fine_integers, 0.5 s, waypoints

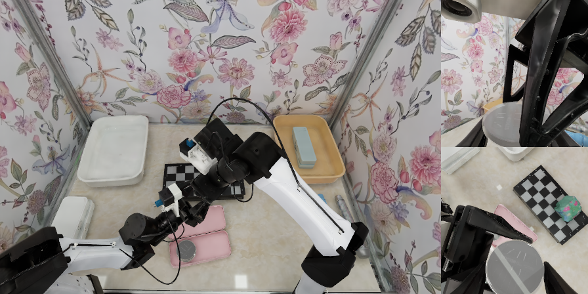R 230 -17 321, 29 40 -87, 80 -60 -1, 63. L 230 -13 297, 56 -74 37, -80 -60 2, 60. Camera -128 -48 898, 64 -1 -77, 0 -100 1
23022,-1665,32128,-25320,-12691,-6546,6256,23007,-1319,29714,12923,-6285,18876,6013

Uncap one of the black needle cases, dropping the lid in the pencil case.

23124,-1712,32798,-25259,-12732,-6558,4768,22939,-1271,28410,12891,-6338,18807,5340
